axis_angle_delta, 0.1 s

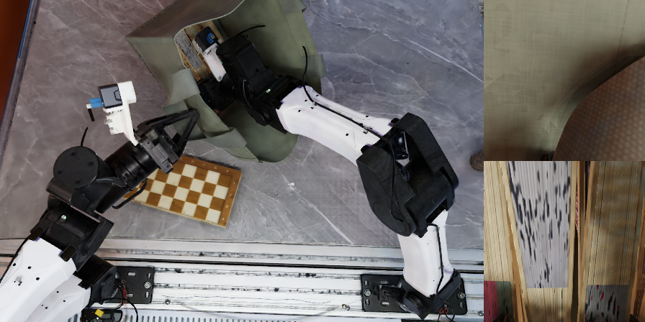R 423 106 85, 54 55 -64, 70 -72 -3, 71. L 254 118 253, 71 -71 -1, -44 -46 77, 18. Camera -2 22 817, 31 2 -95, 3 -100 -1

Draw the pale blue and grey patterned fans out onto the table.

right position: 0.2 0.3 -0.2; rotation: 0.70 -0.72 -0.01 0.6; gripper: 7.2
left position: -0.1 -0.1 -0.2; rotation: 0.21 0.86 -0.46 0.6; gripper: 0.0
